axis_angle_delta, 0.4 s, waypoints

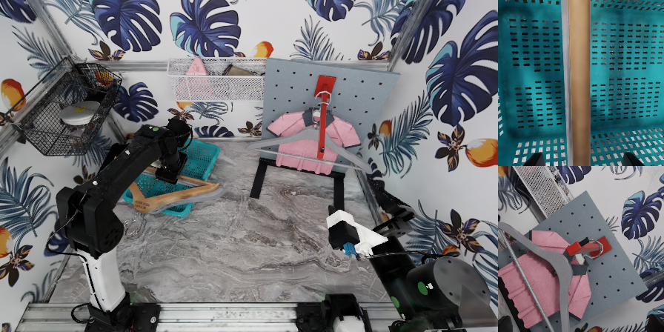R 165 -262 423, 97 25 2, 12 -55 83, 93. L 418 205 163, 25 19 -95, 94 -28 19, 53. Camera -55 -61 798, 63 0 -78, 0 -100 0

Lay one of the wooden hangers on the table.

right position: 0.0 0.0 0.0
left position: 0.0 0.0 0.1; gripper: 0.0
